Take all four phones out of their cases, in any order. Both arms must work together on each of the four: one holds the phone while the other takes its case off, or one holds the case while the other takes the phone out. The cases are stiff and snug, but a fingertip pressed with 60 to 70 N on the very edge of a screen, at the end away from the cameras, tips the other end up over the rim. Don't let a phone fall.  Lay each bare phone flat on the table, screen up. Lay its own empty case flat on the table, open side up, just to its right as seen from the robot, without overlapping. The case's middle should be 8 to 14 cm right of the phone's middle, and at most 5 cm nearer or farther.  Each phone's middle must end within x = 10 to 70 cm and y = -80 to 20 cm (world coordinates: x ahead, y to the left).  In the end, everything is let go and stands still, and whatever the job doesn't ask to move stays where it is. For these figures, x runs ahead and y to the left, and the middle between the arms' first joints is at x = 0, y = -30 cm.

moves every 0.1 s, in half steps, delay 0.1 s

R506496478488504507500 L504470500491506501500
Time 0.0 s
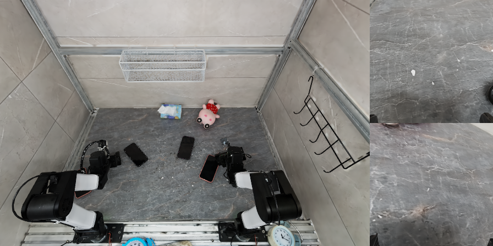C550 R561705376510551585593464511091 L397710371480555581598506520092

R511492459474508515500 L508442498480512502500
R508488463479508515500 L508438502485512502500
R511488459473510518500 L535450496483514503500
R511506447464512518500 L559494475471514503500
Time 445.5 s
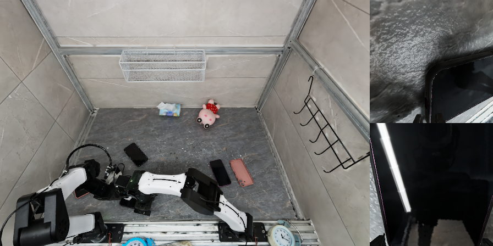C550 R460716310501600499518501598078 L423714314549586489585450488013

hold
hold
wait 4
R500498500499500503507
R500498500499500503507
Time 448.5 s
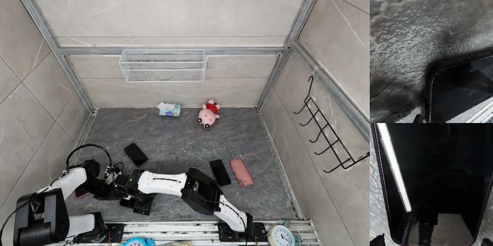C550 R459714310501600499518501598080 L423714314549586489586450488013

hold
hold
hold
hold
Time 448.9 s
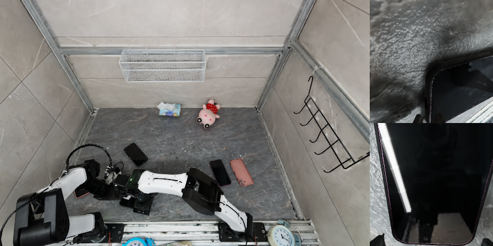C550 R459714310500600499518501598080 L423714314549586489586450488013

R502502499500500500494
R502502499500500500494
R502502499500500500493
hold
hold
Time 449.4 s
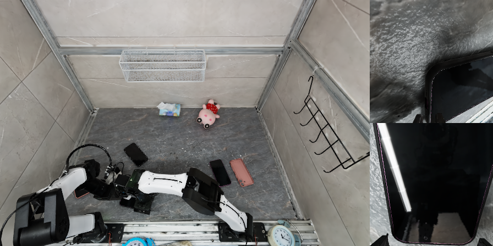C550 R460714310501600499518501598073 L423714314549586489586450488013

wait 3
R500506500
R501512502
R499514503
R498510501
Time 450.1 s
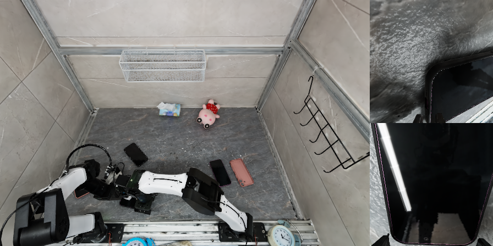C550 R460715309502600499518501598072 L423714314549586489586450488013

R496506500
R496506500
R497504502
R498504501
R496504500
R497504499
R498504501
R498504501
R498504501
R497504499
R498504501
R498504501
R498504501
R498504501
R498504501
R498504501
R497504499
R497504499
R498504501
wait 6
R499504503
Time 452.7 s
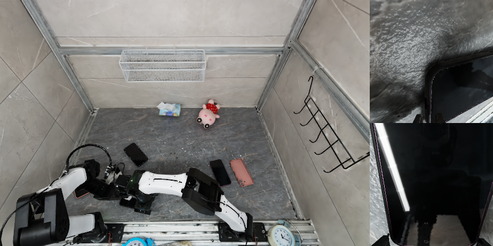C550 R460715309501600499518501598072 L423714314549586489586450488013

R500504500
R500502500
hold
R509500499
R509500499
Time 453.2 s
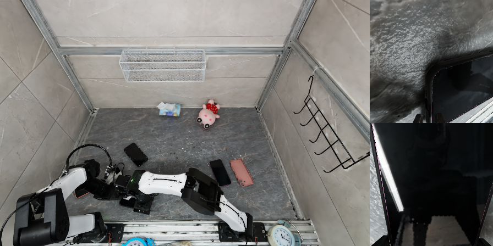C550 R459716310499600499518501598072 L423714314549586489586450488013

R510500497
R510500497
R508500498
R506500499
R506498499
R506498499
R506500499
R504500500
R504498500
R504500500
R504500500
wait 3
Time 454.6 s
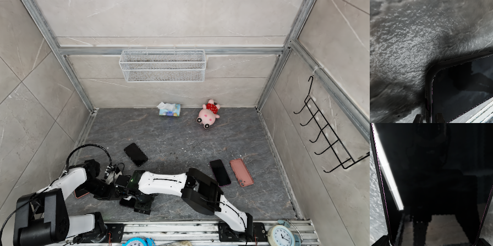C550 R459716310500600499518501598072 L423714314549586489586450488013

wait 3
L502504499
L503508498
L506512499
L510516497
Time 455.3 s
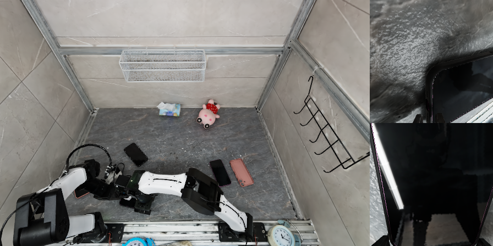C550 R460716309501600499518501598072 L423714314549587490586450487013

L509516492
L506514490
L504510491
L504508491
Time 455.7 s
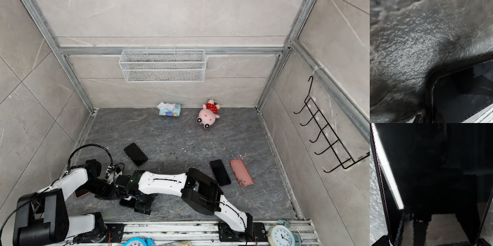C550 R460716309501600499518501598072 L424715315549587491586451486013

L504508491
L505508488
L504508491
L503504494
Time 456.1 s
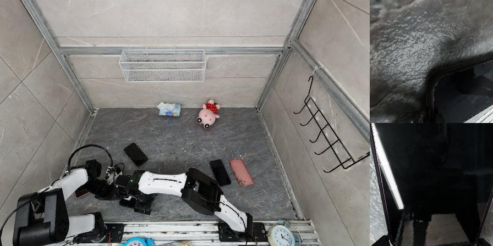C550 R460716309501600499518501598072 L424716314549587490586450487013

hold
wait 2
L500508496498502501500
L497514495499502503500
L495518491499504505500
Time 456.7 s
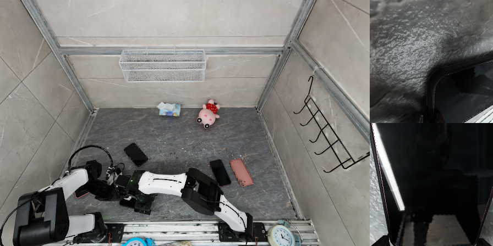C550 R460716309501600499518501598072 L424716314549587490586450488013

L492522491498504508500
L491526489497504511500
L489532485498506513500
L488534484496506514500
L488532484496506514500
L488532484496506514500
L489532485498506513500
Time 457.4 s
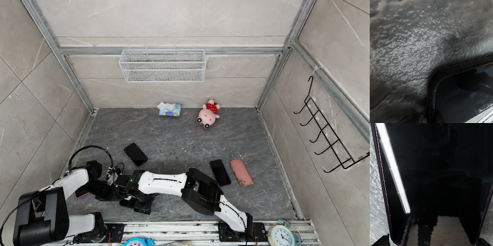C550 R460715309501600499518501598072 L424717314549587490586450488013

L488532484495506512500
L487530486497506511500
L487530486498506513500
L487530486498506513500
L487530486498506513500
R502496499 L489530485497506511500
R502490499 L487530486498506513500
R502490499 L489530485498506513500
R502492499 L487530486498506513500
R500492500 L489530485497506511500
R498492501 L488532484495506512500
R498492501 L489530485498506513500
R498492501 L487530486498506513500
R498492501 L487530486498506513500
R497492499 L488532484495506512500
R499492498 L489530485498506513500
R499494498 L487530486498506513500
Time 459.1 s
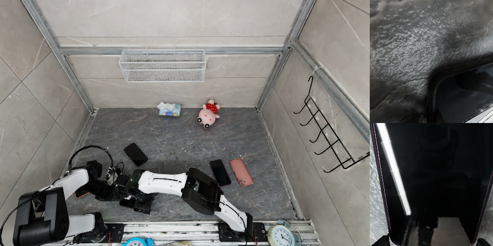C550 R459715310500600499518501598072 L424717314548587490586451488013

R501496497 L487530486498506513500
R501496497 L488532484497506511500
R501496497 L489530485498506513500
R501496497 L487530486498506513500
R499496498 L487530486498506513500
L488532484495506512500
L488530484497506511500
L489530485498506513500
L487530486498506513500
L489530485497506511500
L488532484495506512500
L487530486498506513500
R500504500 L487530486498506513500
R500510500 L487530486498506513500
R500514500 L489530485498506513500
R500514500 L487530486498506513500
R504514500 L487530486498506513500
R504512500 L488532484495506512500
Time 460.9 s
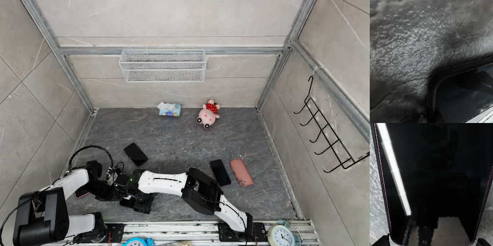C550 R459715310500600499518501598072 L424717314548587490586451488013

R506514499 L489530485497506511500
R506514499 L489530485498506513500
R505512497 L487530486498506513500
R505510497 L487530486498506513500
R503508498 L488532484495506512500
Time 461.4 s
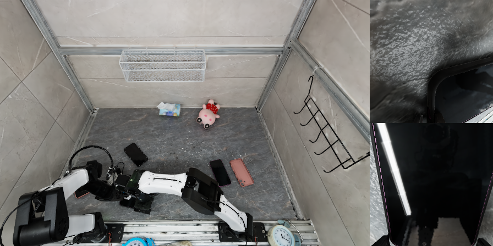C550 R459715310500600499518501598072 L424717314548587490586451488013

R504508500 L487530486498506513500
R504508500 L487530486498506513500
R504508500 L487530486498506513500
R503508498 L488530484497506511500
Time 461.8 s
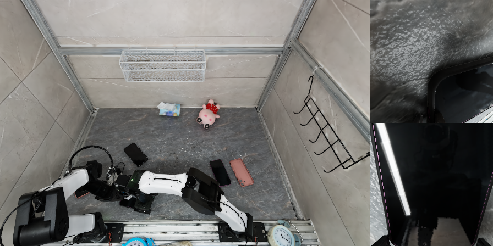C550 R459715310500600499518501598072 L424717314548587490586451488013

R503508498 L488530484497506511500
R503514498 L487530486498506513500
R504520500 L487530486498506513500
R504526500 L487530486498506513500
R503524498 L487530486497506511500
R503524498 L488530484495506512500
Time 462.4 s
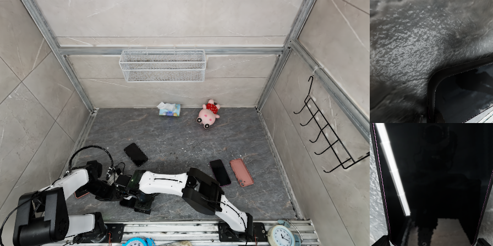C550 R459715310499600499518501598072 L424717314548587490586451488013

R503524498 L487530486498506513500
R504524500 L487530486498506513500
R504524500 L487530486498506513500
R503524498 L486530485498506513500
R503524498 L487530486498506513500
R503524498 L489530485497506511500
R504524500 L488532484495506512500
R503524498 L487530486498506513487
R503524498 L487530486498506513487
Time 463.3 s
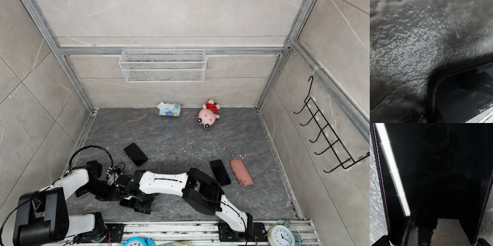C550 R459715310499600499518501598072 L425716314550586490585449488006

R503524498 L483530487497506515495
R504524500 L482532485497504515500
R504524500 L483532487497504515500
R504524500 L483532487497504515500
R503524498 L484532484495504515498
R503524498 L485532486496504514498
R503524498 L485532486496504514498
R504524500 L483532487497504515498
R503524498 L483532487497504515498
R503524498 L483532487497504515498
R503524498 L485532486496504514498
R504524500 L485532486496504514498
R504524500500500496494 L483532487496504514498
R504524500500500496494 L483532487497504515498
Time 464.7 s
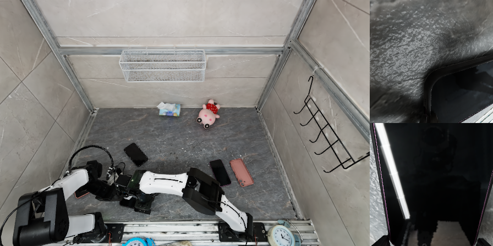C550 R459715310499600499518501598071 L425716314549586490585450487003

R504524500500500496491 L483532487497504515498
R504526500500500496494 L483532487497504515498
R504524500500500496494 L483532487496504514498
R504524500500500496504 L485532486496504514498
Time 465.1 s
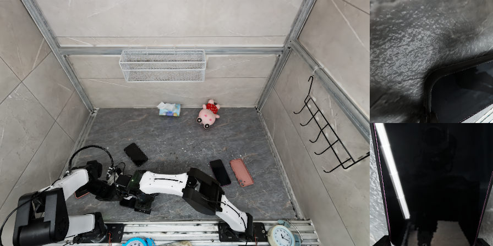C550 R459715310499600500518501598070 L425716314549586490585450487003

R504524500 L483532487497504515498
R504524500 L483532487497504515498
R504524500 L483532487497504515498
R504524500 L485532486496504514498
R504524500 L485532486496504514498
R504524500 L483532487496504514498
R504524500 L483532487497504515498
R504524500500500496514 L483532487497504515498
R504524500 L483532487497504515498
R505526501500500496496 L485532486496504514498
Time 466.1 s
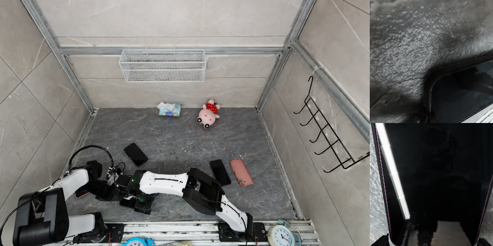C550 R459715309498600499518501598078 L425716314549586490585450487003

R506524506501500495489 L485532486496504514498
R504524502497502495495 L483532487496504514498
R503524498497500495500 L483532487497504515498
R503522498497500495500 L483532487497504515498
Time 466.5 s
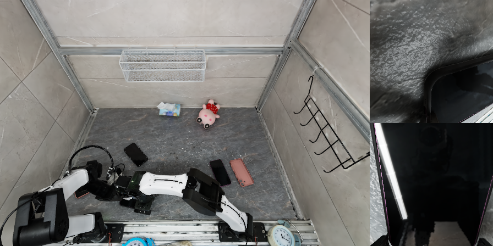C550 R459715310499600501518499598073 L425716314549586490585450487003

R503524498497500495500 L483532487496504514498
R503524498497500495500 L485532486496504514498
R503522498497500495500 L483532487497504515498
R503522498497500495500 L483532487497504515498
R503522498497502495500 L483532487497504515498
R503522498497500495500 L485532486496504514498
R503522498497500495500 L485532486496504514498
R503522498497500495500 L483532487496504514498
R503524498497500495500 L483532487497504515498
R503522498497500495494 L483532487497504515498
R503524498497500495494 L483532487496504514498
R503524498497502495494 L485532486496504514498
R503524498495502496489 L485532486496504514499
R503522498495502496494 L485532486496504514499
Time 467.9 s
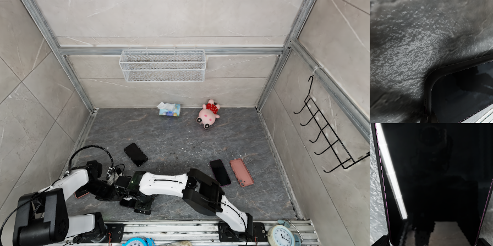C550 R459715310499600502517499598072 L425716314549587490586450487003

R503522498497500495494 L485532486496504514499
R503522498497500495494 L483532487496504514499
R503522498495500496504 L485532486496504514499
R504522500495502496500 L485532486496504514499
R503522498497502495500 L485532486496504514499
R503522498495502496500 L485532486496504514499
R503522498495500496500 L485532486496504514499
R503522498497500495500 L485532486496504514499
R503522498495502496500 L485532486496504514499
R503522498495502496500 L485532486496504514499
R503522498493502495500 L485532486496504514499
R503522498493500495500 L485532486496504514499
R503522498493500495500 L485532486496504514499
R503522498493502495500 L485532486496504514499
R503522498493502495500 L485532486496504514499
R503522498493502495500 L485532486496504514499
R503522498493502495500 L483532487496504514499
R503522498493502495500 L485532486496504514499
R503522498493502495500 L485532486496504514499
R503522498491502496500 L485532486496504514499
R503522498489502497500 L485532486496504514499
R503522498489502497508 L485532486496504514499
R503522498489502497500 L485532486496504514499
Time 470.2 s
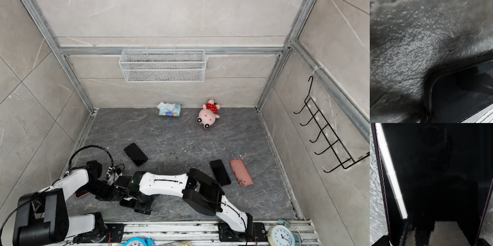C550 R459715310499600501517499598072 L425716314549587490586450487002

R503522498489502497500 L485532486496504514499
R503522498491502496500 L485532486496504514499
R503522498491502496500 L485532486496504514499
R503522498491502496500 L485532486496504514500
R503522498491502496500 L485532486496504514500
R503522498491502496500 L485532486496504514500
R503522498491502496500 L485532486496504514500
R503522498491502496500 L485532486496504514500
R503522498491502496500 L485532486496504514500
R503522498491502496500 L485532486496504514500
R503522498491502496500 L485532486496504514500
R503516498491502496514 L488518491497504511500
R503512498494504497500 L489506493500502507500
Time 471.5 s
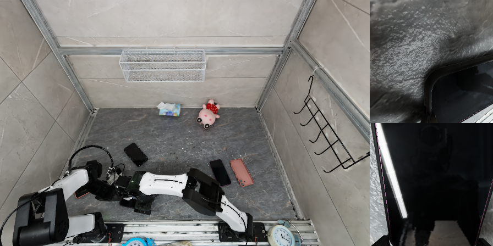C550 R459715309499600501517500598074 L425716314549587490586450487002

R504510502497504495496 L491496496499500505500
R505508509501504495490 L494492497499500503500
R504508507501504495494 L493490500
R503500501500504496505 L492490498498500501514
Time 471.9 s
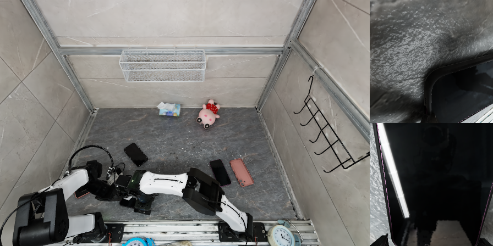C550 R459715310499600500518501598074 L425716314549587490586450486002

R503494501500504496505 L495490499497502499513
R501488502 L495490499499502498509
R501486502 L493488504
R499486503 L491484512
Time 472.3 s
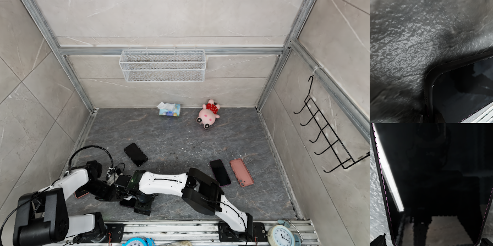C550 R459716309499600499519501598078 L424716313549586488585450487013

R499486503 L494484513
R499486503 L494486513
R499486503 L495488507
R499486503 L494488506
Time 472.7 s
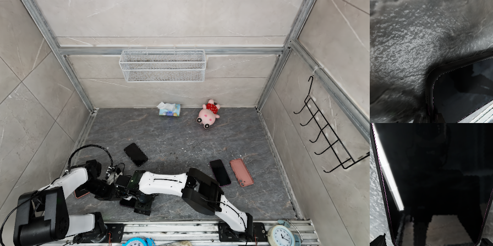C550 R460716309500600499519501598078 L424715314549586488585449487013

R499488503 L495488507
R498492501 L495488507
R498496501 L497492506
L498496504
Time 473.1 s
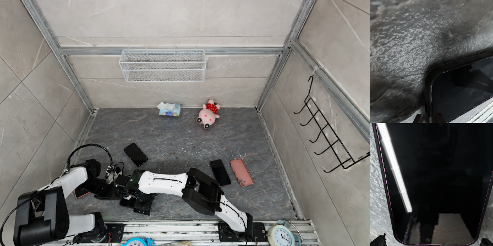C550 R460714309501600499520501598078 L424714314549586489585449486013

hold
hold
hold
hold
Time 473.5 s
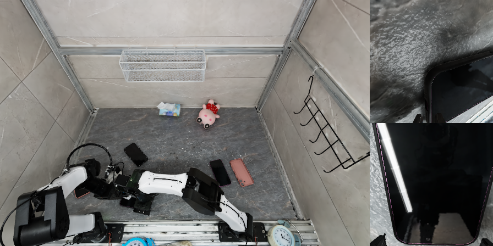C550 R460714309501600499520501598078 L424714314549586489585449486013

hold
R498500504500496500494 L502504503
R499502505500496500494 L506506506
R500502504500496500495 L509512507
R504504502 L510516506
R504502502 L509514504
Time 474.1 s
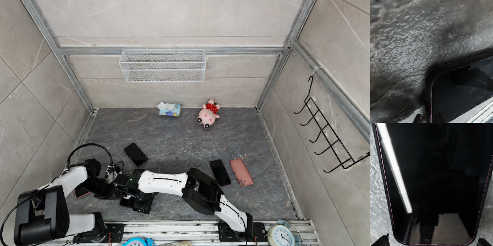C550 R459714310500600499520501598072 L424715315549586488585449486013

R503504501 L508512502
R503504501 L507510496
R503504501 L506510494
R503504501 L506510494
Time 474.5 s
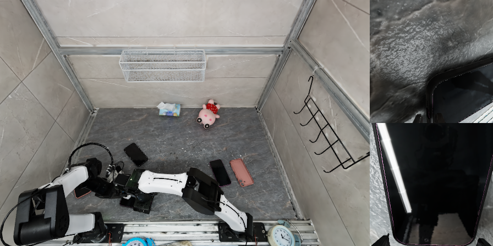C550 R459714310500600499519501598072 L424715316549587490585450485013

R503502501 L506510494
L506508494
L504504495
hold
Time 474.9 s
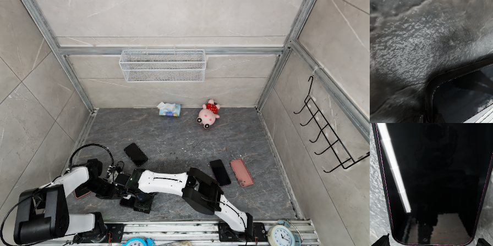C550 R459714310500600499518501598072 L425716315549586489585450486013

hold
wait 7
R500502500 L496506498499502503500
R500504500 L494512494
L495512496
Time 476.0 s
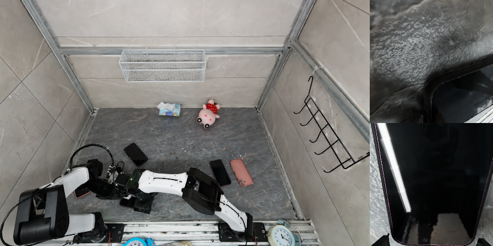C550 R460714310500600499518501598072 L425716315549586489585449487013

L493516495499504505500
L491518493498504508500
L491520493498504508500
L488526491497504511500
L487532489496506514500
L487532486495506512500
L487532486495506512500
L487532486495506512500
L487532486495506512500
L487532486495506512500
L487532486495506512500
L487532486495506512500
L487532486495506512500
L487532486495506512500
R500506500 L487532486495506512500
R500512500 L487532486495504512500
R500512500 L486532487495504512500
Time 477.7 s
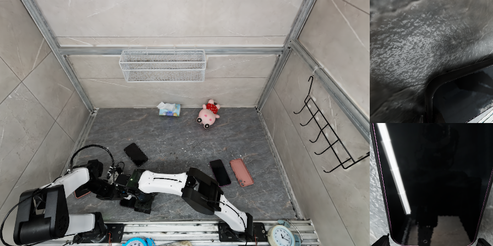C550 R460715310501600499518501598072 L425717315549586489585449487013

R498510501 L487532486495506512500
R498516501 L487532486495506512500
R500522500 L487532486495506512500
R498524501 L486532487495504512500
R498524501 L486532487495504512500
R498524501 L487532486495506512500
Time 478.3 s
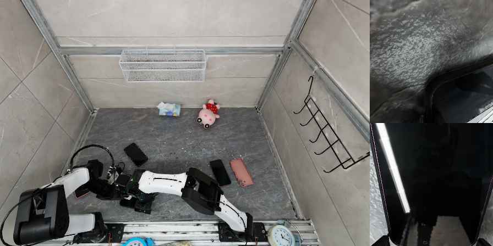C550 R460715310501600499518501598072 L425717315549586489585449487013

R498524501 L487532486495506512500
R498524501 L486532487495504512500
R500524500 L486532487495504512500
R498524501 L487532486495506512500
R498524501 L487532486495506512500
R500524500 L487532486495504512500
R500524500 L486532487495504512487
R498522501 L487532486494506513487
R498524501 L483532487495506515494
R500524500 L483534487495504515500
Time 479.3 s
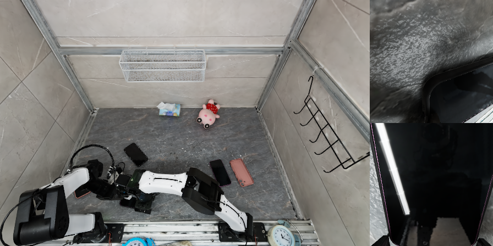C550 R460715310501600499518501598072 L425716315550586489585449486006

R498524501 L483532487495504515500
R500524500 L483532487495504515500
R500524500 L483532487495504515496
R500524500 L483532487495506515497
R500524500 L483532487495506515497
R498524501 L483532487495504515497
R500524500 L485532486495504515497
R498524501 L485532486494504513497
R498524501 L485534486494506513498
R498524501 L485534486494506513498
R498524501500500500494 L485532486494504513498
R500524500500500500494 L484532488496504514498
R500524500500500500490 L484532488496504514498
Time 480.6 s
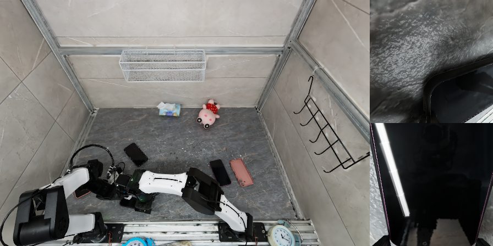C550 R460715310501600499518501598071 L425716315550586489585449486004

R500524500500500500494 L485532486494504513498
R499524498500500500494 L485534486494504513498
R500524500500500500494 L485534486494504513498
R500524500500500500504 L485532486494504513498
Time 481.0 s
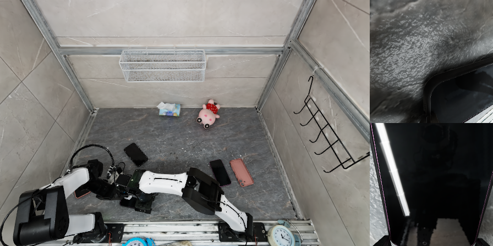C550 R460715310500600499518501598070 L425716315549586489585449486003

R500524500 L485532486494504513498
R499524498 L486532487495504512498
R500524500499500498506 L486532487495504512499
R499524498 L486532487495504512499
